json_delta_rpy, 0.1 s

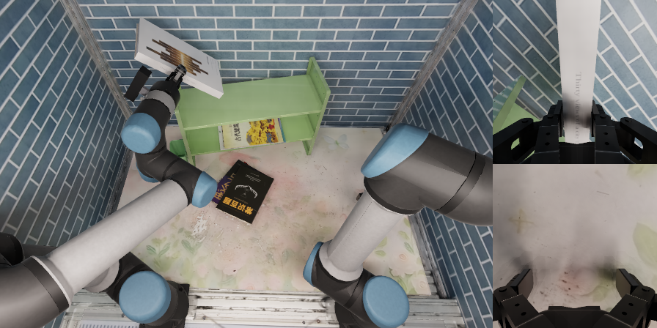R 299 -382 16, 4 -17 -98, -98 -19 0, 85. L 540 246 475, 97 -8 -21, 11 -63 77, 24. Camera -113 29 1000, 55 3 -83, 2 -100 -2

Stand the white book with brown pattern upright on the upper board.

{"left": {"position": {"x": -0.1, "y": 0.2, "z": -0.4}, "grip": 0.00}}
